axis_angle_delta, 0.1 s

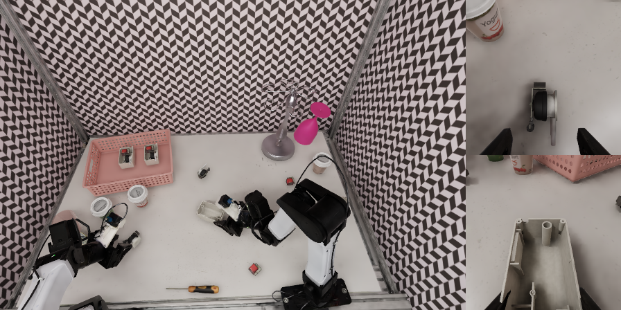R 287 -51 30, 45 77 -46, 87 -50 1, 56. L 222 270 66, 52 -42 -74, -63 -78 1, 55. Camera -147 -36 874, 64 -9 -76, -14 -99 0

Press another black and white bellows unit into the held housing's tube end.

right gripper: 1.5
left position: 0.8 -0.3 -1.9; rotation: -0.04 0.07 -1.00 1.6; gripper: 5.4
